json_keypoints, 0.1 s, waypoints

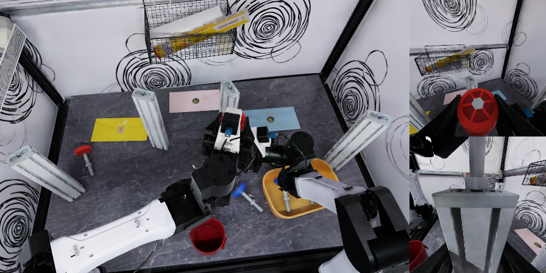R 336 -56 235, 13 99 4, 99 -13 1, 61. L 335 -58 382, 97 -25 0, -25 -97 0, 58. Camera 15 4 865, 50 1 -87, -1 -100 -1
{"right": {"points": [321.4, -175.1, 230.8, 296.4, -51.1, 235.0, 376.4, -61.2, 235.9]}, "left": {"points": [218.7, -28.1, 382.1, 325.3, -95.6, 381.6, 344.6, -20.3, 381.6]}}

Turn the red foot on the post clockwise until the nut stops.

{"right": {"points": [322.2, -174.4, 229.6, 304.5, -52.2, 232.6, 363.2, -57.9, 232.6]}, "left": {"points": [235.9, 11.5, 379.6, 307.4, -89.2, 380.0, 345.7, -45.0, 380.4]}}
